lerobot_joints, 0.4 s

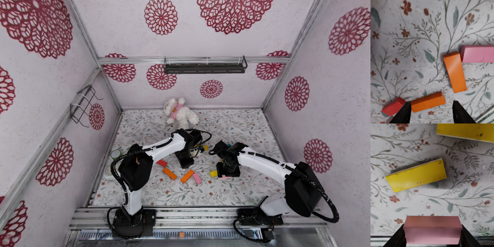R joints 38 86 56 -62 -1 38, 184 -157 80, -2 -1 -100, 1 -100 1, 59. L joints -44 110 85 -67 0 20, 250 64 89, -1 2 -100, -90 -43 0, 52. Camera -128 52 887, 64 0 -77, -1 -100 -1
{"right_j1.pos": 38.3, "right_j2.pos": 85.6, "right_j3.pos": 55.8, "right_j4.pos": -61.6, "right_j5.pos": -1.0, "right_j6.pos": 37.9, "right_grip.pos": 63, "left_j1.pos": -44.0, "left_j2.pos": 109.7, "left_j3.pos": 84.8, "left_j4.pos": -67.0, "left_j5.pos": 0.1, "left_j6.pos": 19.8, "left_grip.pos": 56}

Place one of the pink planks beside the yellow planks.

{"right_j1.pos": 32.3, "right_j2.pos": 83.4, "right_j3.pos": 54.4, "right_j4.pos": -61.3, "right_j5.pos": -1.0, "right_j6.pos": 31.9, "right_grip.pos": 56, "left_j1.pos": -51.6, "left_j2.pos": 103.0, "left_j3.pos": 74.5, "left_j4.pos": -62.2, "left_j5.pos": 0.9, "left_j6.pos": -6.3, "left_grip.pos": 57}
